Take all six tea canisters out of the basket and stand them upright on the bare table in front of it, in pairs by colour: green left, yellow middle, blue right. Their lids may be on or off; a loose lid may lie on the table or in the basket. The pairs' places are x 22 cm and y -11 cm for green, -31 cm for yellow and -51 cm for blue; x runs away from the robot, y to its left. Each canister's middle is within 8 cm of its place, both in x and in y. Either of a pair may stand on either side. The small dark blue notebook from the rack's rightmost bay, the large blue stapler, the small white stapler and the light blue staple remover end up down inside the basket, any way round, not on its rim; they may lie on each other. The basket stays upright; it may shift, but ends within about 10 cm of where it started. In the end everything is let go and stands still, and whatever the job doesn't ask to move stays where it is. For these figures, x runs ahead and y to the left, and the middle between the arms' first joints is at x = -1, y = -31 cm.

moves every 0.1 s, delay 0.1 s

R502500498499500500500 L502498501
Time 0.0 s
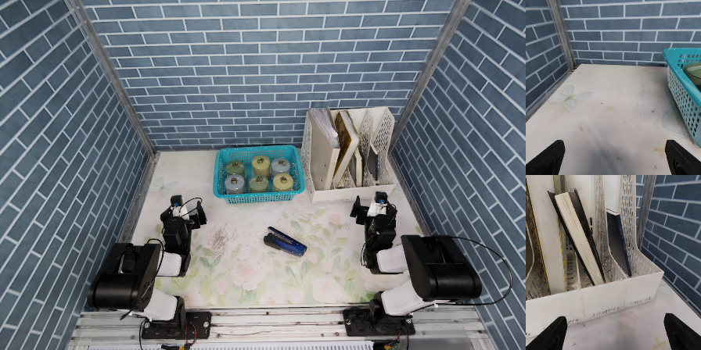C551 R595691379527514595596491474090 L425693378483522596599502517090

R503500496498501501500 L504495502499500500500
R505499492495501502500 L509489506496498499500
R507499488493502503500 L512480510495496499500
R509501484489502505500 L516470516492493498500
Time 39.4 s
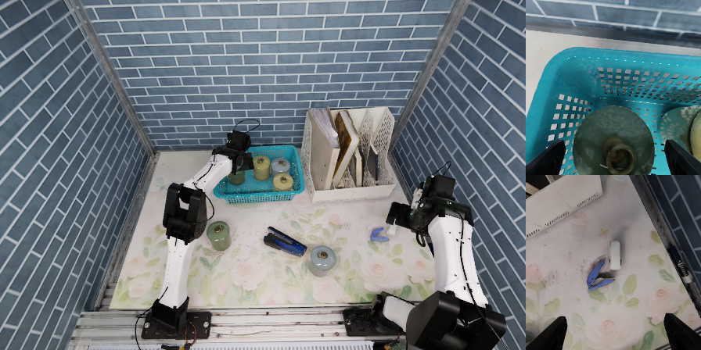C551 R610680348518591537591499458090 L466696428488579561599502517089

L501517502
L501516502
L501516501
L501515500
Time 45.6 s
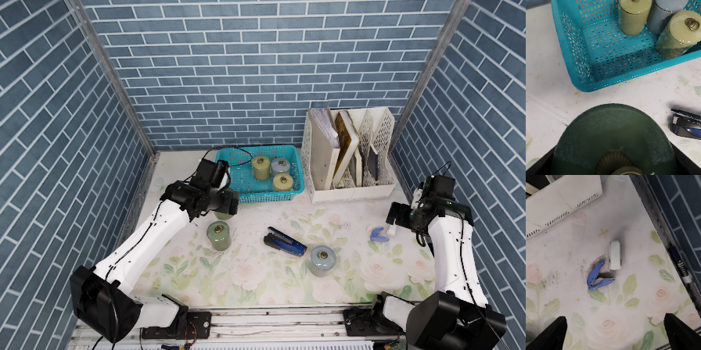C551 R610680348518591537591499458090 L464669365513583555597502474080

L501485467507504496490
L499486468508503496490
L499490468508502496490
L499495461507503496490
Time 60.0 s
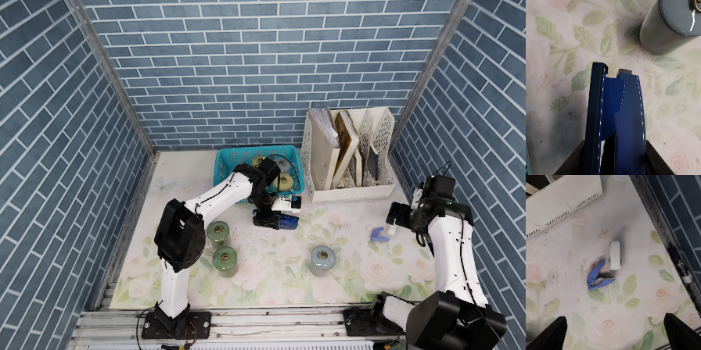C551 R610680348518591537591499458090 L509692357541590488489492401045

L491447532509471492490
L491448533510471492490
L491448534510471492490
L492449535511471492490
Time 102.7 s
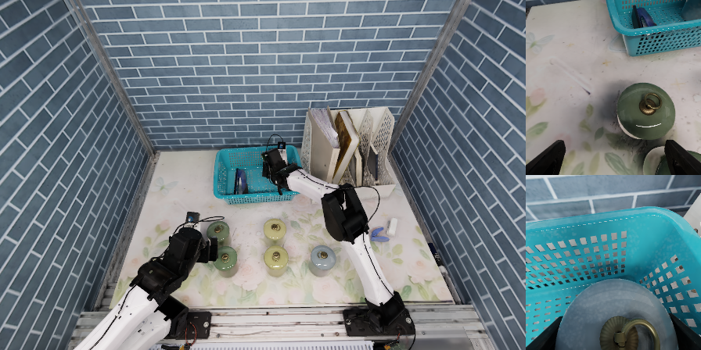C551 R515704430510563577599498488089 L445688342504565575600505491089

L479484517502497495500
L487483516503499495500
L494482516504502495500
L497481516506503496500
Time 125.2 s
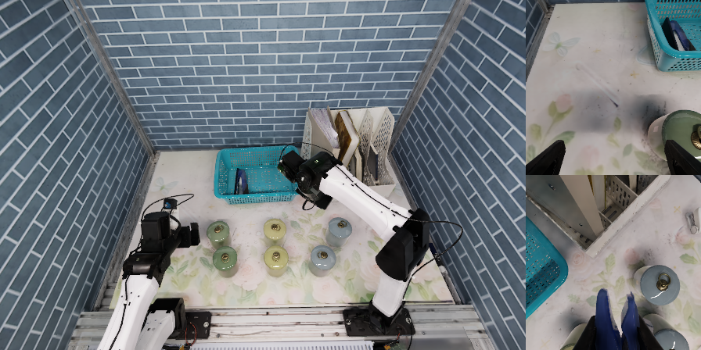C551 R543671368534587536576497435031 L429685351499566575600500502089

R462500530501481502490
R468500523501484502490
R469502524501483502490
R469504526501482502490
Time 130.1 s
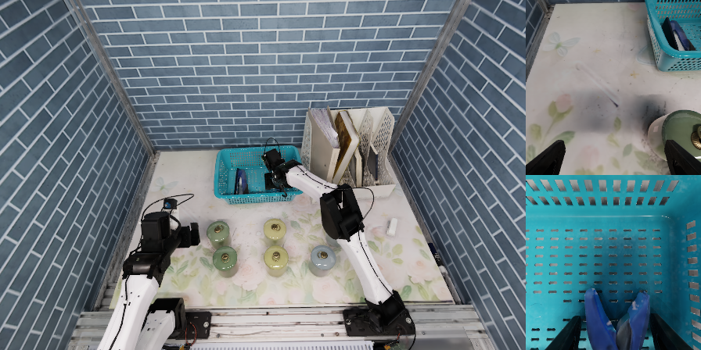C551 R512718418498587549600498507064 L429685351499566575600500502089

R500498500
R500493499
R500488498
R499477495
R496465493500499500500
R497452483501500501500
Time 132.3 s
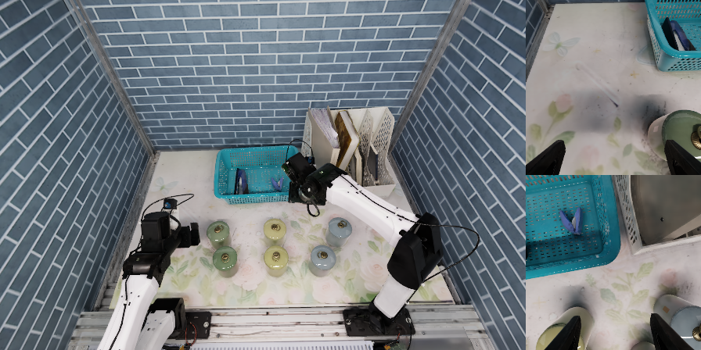C551 R532678374506588547599498490064 L429685351499566575600500502089

R540489479501507498500
R546492474500508498500
R536491479501506498500
R537491481502506499500
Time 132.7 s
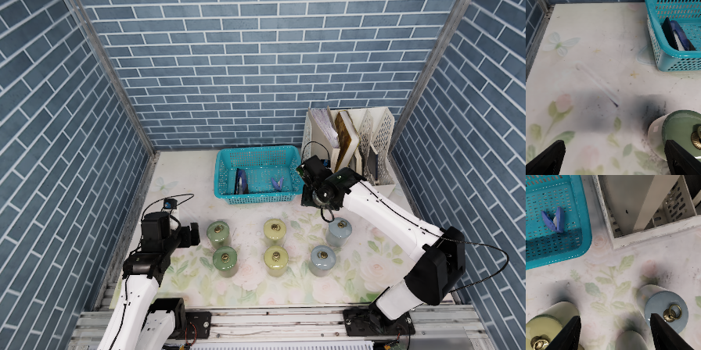C551 R543674367509588547599499483064 L429685351499566575600500502089

R540495481501506499500
R547498478500507498500
R536496483501505499500
R534498483501503499500
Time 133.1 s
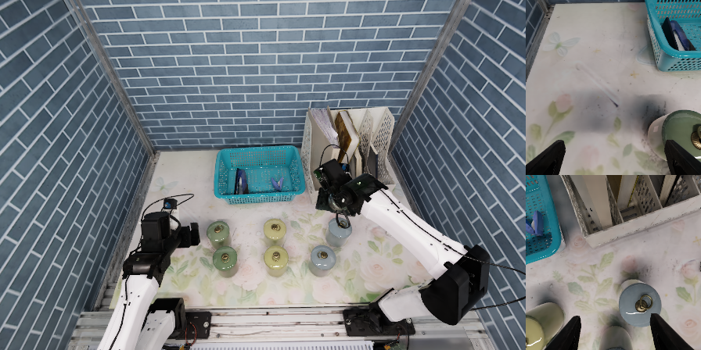C551 R555673363513587547597499475064 L429685351499566575600500502089

R537503483500503499500
R543505482499503499500
R532501487
R529502490501501500500
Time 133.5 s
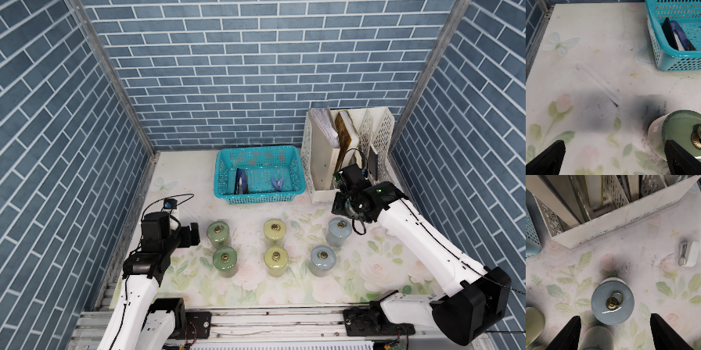C551 R567674358517587546595498468064 L429685351499566575600500502089

R532507490501501500500
R539511489501502500500
R530505492
R526505497502499500500
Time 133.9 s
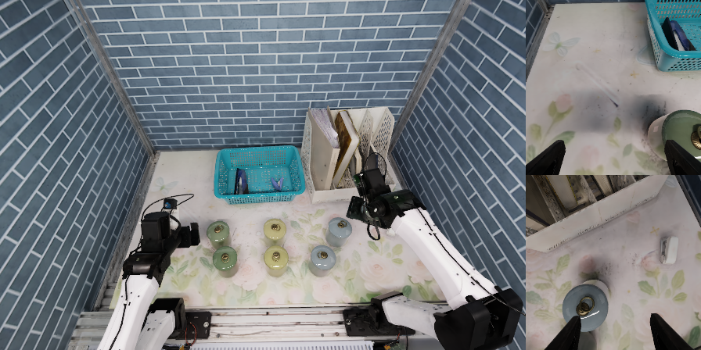C551 R579677355520588543593497462064 L429685351499566575600500502089

R528508500502498500500
R536514499502500500500
R526509499
R523508503504497500500
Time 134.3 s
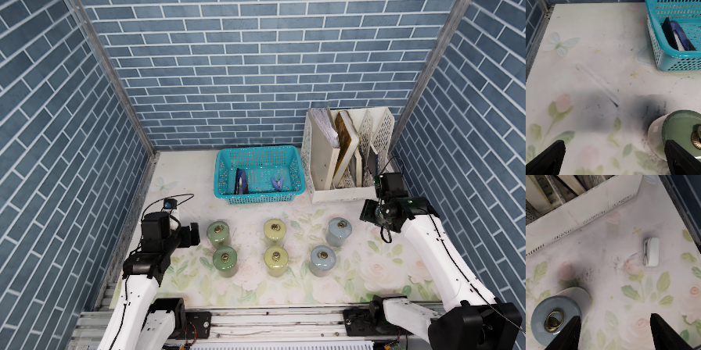C551 R590681354522588541591497458064 L429685351499566575600500502089

R525510506504497500500
R534516506503499500500
R525511506503499500500
R522513511503497500500
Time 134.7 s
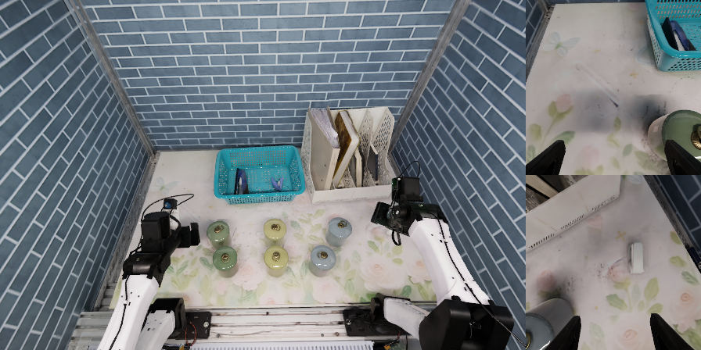C551 R601685354524588541589497454064 L429685351499566575600500502089

R522515513504497500500
R525518513503498500500
R521515510503498499500
R516510512504497499500
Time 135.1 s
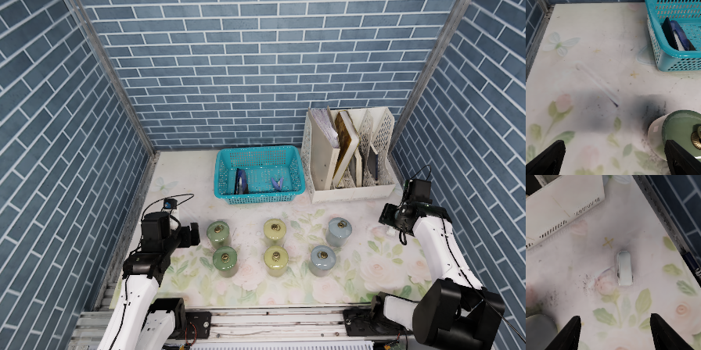C551 R609691356524589540588498453064 L429685351499566575600500502089

R513508512504497499500
R513508511503498499500
R510508509503498499500
R508506506503499499500
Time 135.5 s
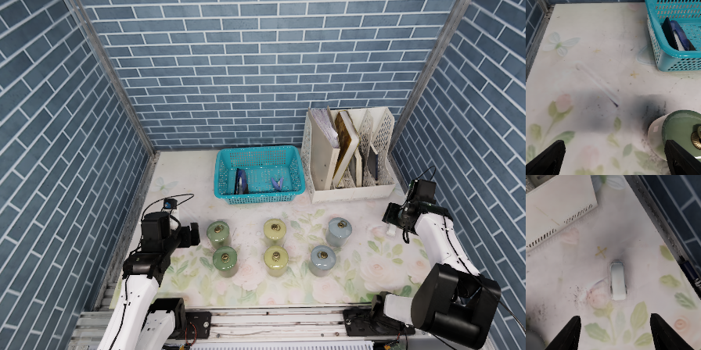C551 R613694359524588541588498453064 L429685351499566575600500502089

R506504504503499500500
R505504504
R505505504
R505506505
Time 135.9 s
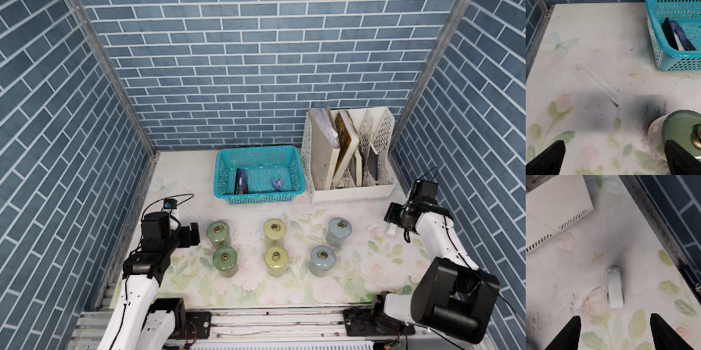C551 R616696360525588541588498452064 L429685351499566575600500502089

R505506504
R503504503
R501502502
hold
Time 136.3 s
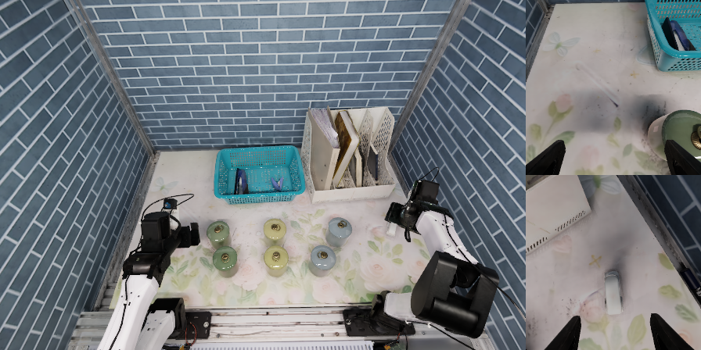C551 R617697361524588541588498452064 L429685351499566575600500502089

hold
hold
hold
hold
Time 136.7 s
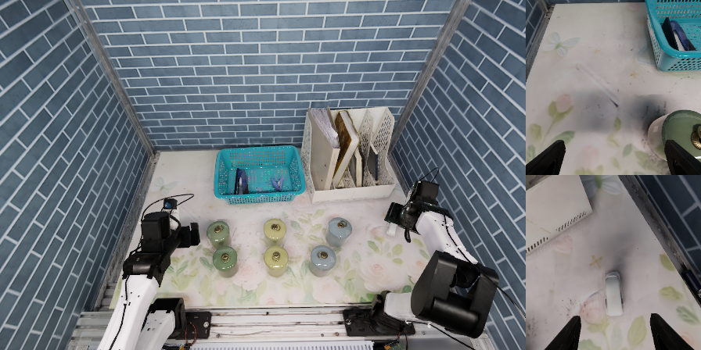C551 R617698361524587542588499453064 L429685351499566575600500502089

hold
R500498500
R500498499
R500498499
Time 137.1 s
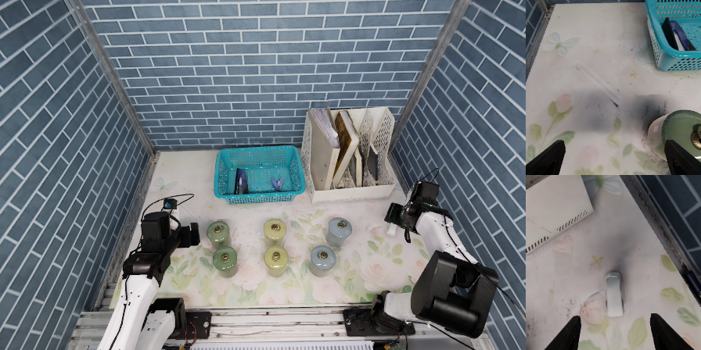C551 R617698362524587543589499454064 L429685351499566575600500502089

R500497499
R500497500
hold
hold
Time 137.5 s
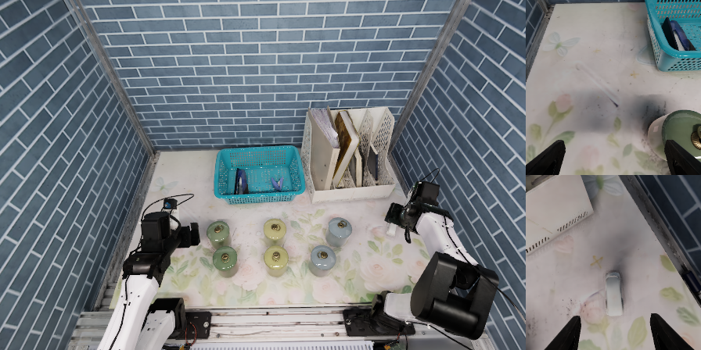C551 R617698361524587543589499454064 L429685351499566575600500502089

hold
R501502502
R502504504
R502512508
R503519512
R503532512
R502537509
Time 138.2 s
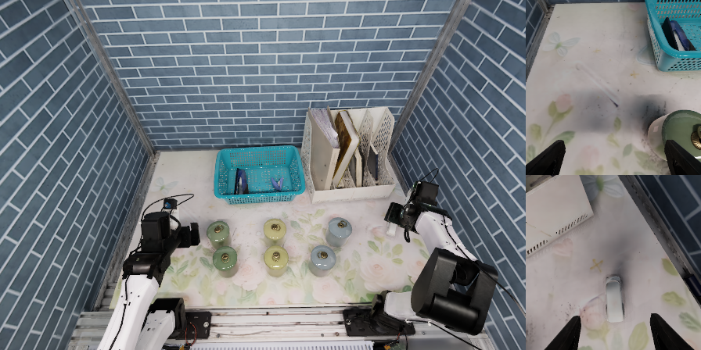C551 R618700363524587543589499454064 L429685351499566575600500502089

R502529507
R502523508
R502518509
R501519507
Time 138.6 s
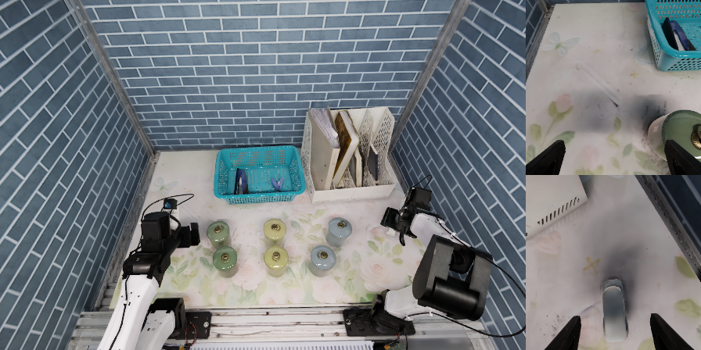C551 R618709364523588542589499454064 L429685351499566575600500502089

R500519504
R500516504
R500515504
R499515503
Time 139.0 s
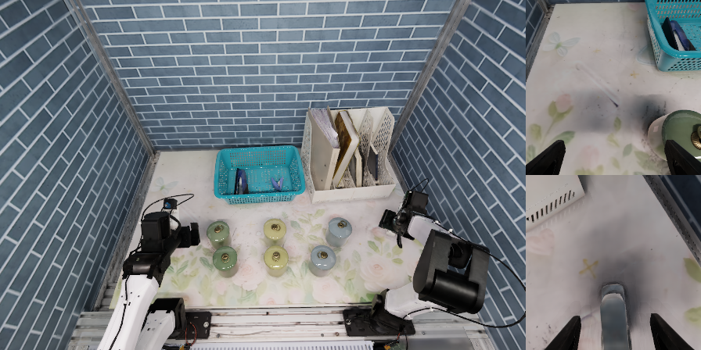C551 R618714364524587543589499454064 L429685351499566575600500502089

R499513502
R499513502
R499513502
R499512501
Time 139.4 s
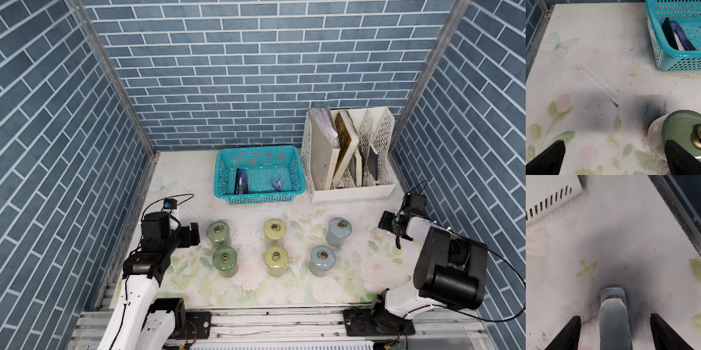C551 R618716365524587544589499454064 L429685351499566575600500502089

R498510500
R498507501
R499506501
R498507500
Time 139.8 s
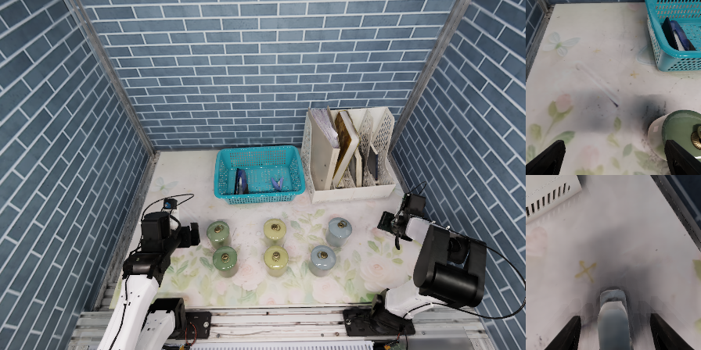C551 R619717365524586544589499454064 L429685351499566575600500502089

R498507500
R498506500499500501460
R498504500499500500460
R498502500500500500463
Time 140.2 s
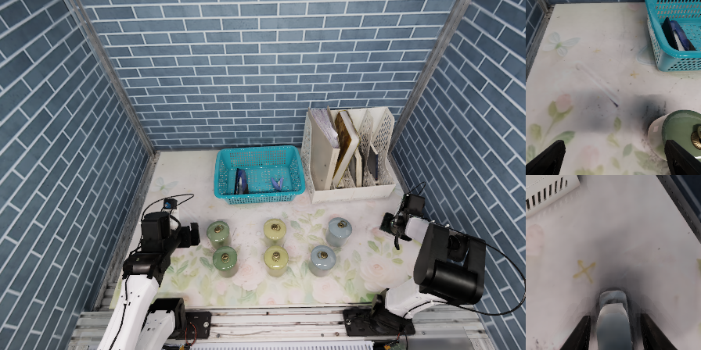C551 R618718365524587543589499454036 L429685351499566575600500502089

R499501500500500500483
R500501499499500500484
R500501499499500500484
R500501499499500500484
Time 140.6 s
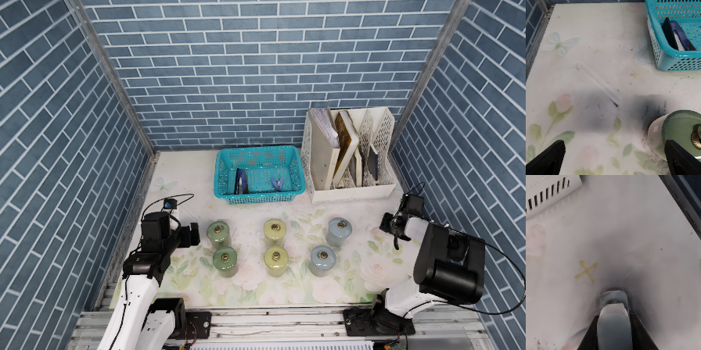C551 R618719365524587544589499454025 L429685351499566575600500502089

hold
R500496499
R500491499
R500480498
R499469497
R490456491501496499490
R481445488503492498490
R465443488503486498490
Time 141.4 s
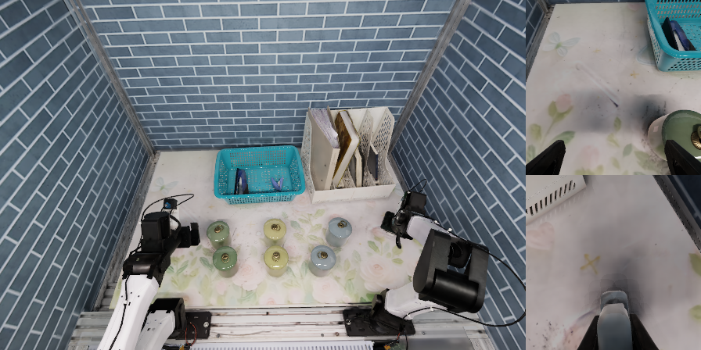C551 R616712363523588543589499455025 L429685351499566575600500502089

R454445490502482499490
R445451496501480499490
R441455500501479500490
R447462503501482500490
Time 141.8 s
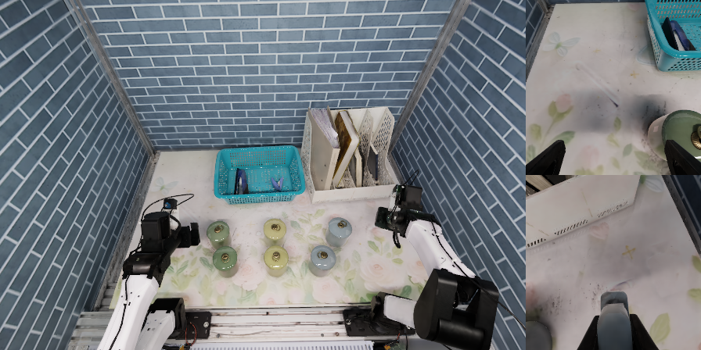C551 R601697362516585550596499472025 L429685351499566575600500502089

R455467504502485500490
R462470505502488500490
R476476504503493499490
R476475507504493499490
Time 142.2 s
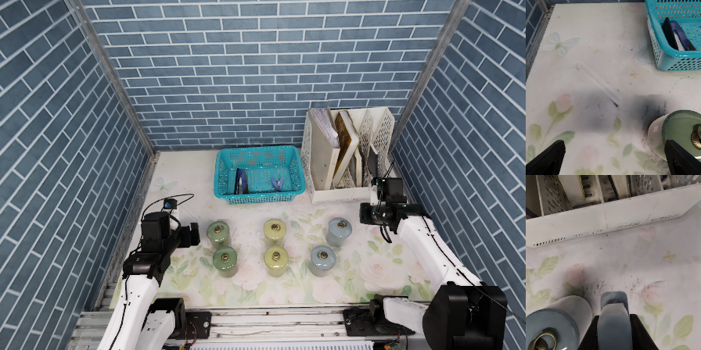C551 R586691363506586551599499490025 L429685351499566575600500502089

R473475510504492499490
R465472513504489500490
R474476512504492500490
R475478512504492500490
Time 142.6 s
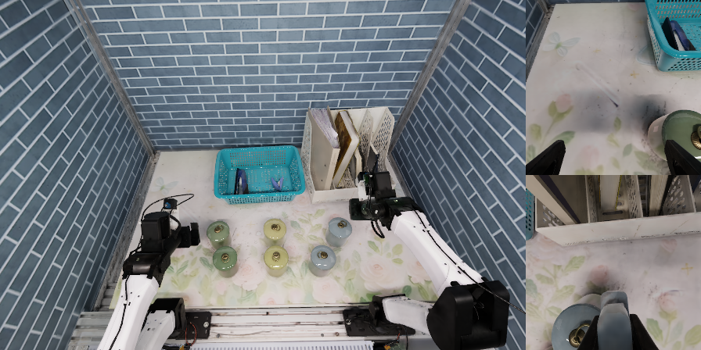C551 R575685366499585553600499503025 L429685351499566575600500502089

R472480513504491500490
R464477517504488500490
R472478514505491500490
R473478515505491500490
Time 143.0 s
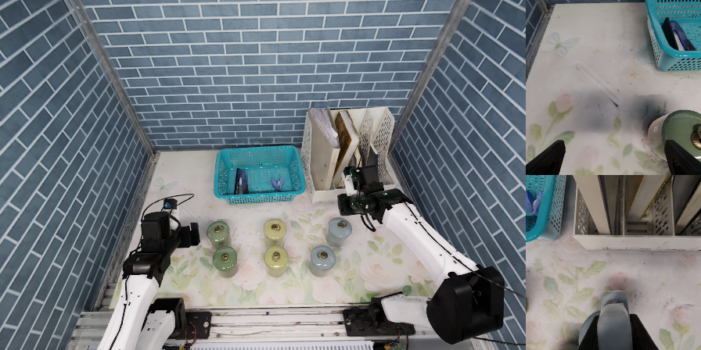C551 R564682369493585553599499514025 L429685351499566575600500502089

R470479516505490500490
R463478520505488501490
R471480516505490501490
R471480516505490501490
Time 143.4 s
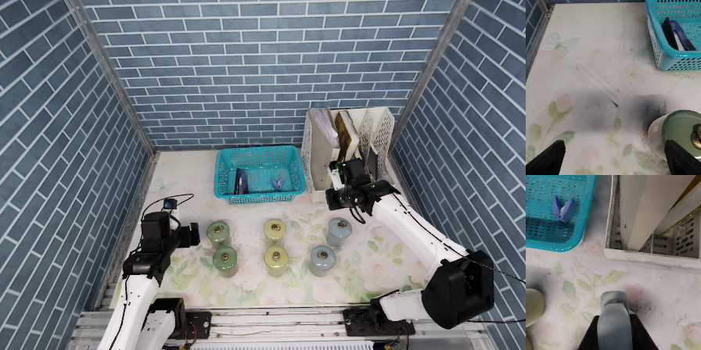C551 R554680374488584553597499524025 L429685351499566575600500502089

R468480518506489501490
R459478522506486501490
R469481517505489501490
R469482519505489502490
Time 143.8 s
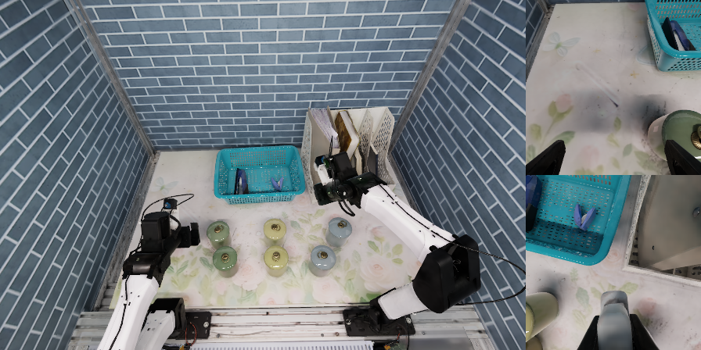C551 R544678378483584552594499533025 L429685351499566575600500502089

R467482520505489502490
R459482524506487502490
R467484518505489502490
R468486518505490503490
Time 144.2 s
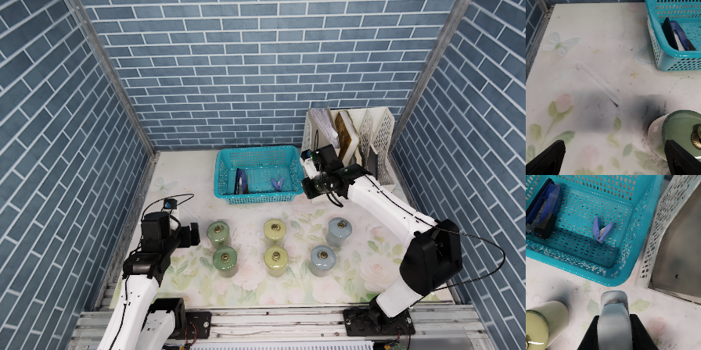C551 R534677384478583551591498542025 L429685351499566575600500502089

R466485521505490503490
R459484526506489503490
R466486519505491503490
R468489518504492503490
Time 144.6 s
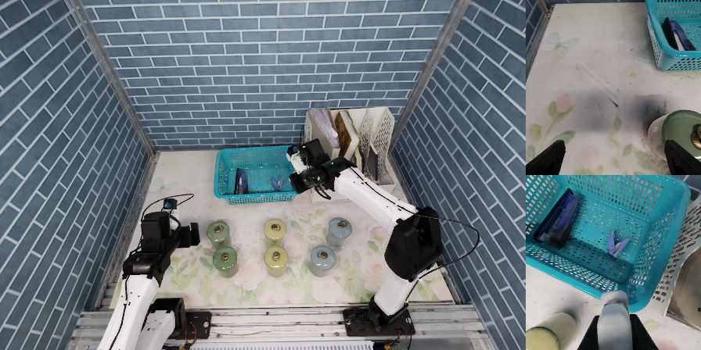C551 R524677389473582550587499550025 L429685351499566575600500502089

R468490521504494503490
R461491527505494503490
R470493519504495502490
R472497519503497501490
